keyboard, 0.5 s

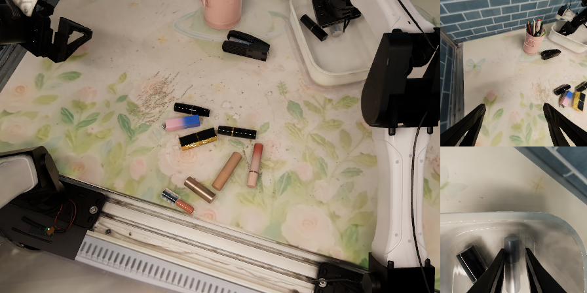R 261 669 629, 14 88 46, 95 -24 18, 33. L -273 507 464, 48 63 61, 80 -1 -61, 92. Camera 694, 0 91 40, 100 0 0

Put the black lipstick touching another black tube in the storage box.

R> a6 r64 s13 i2 q5 x1
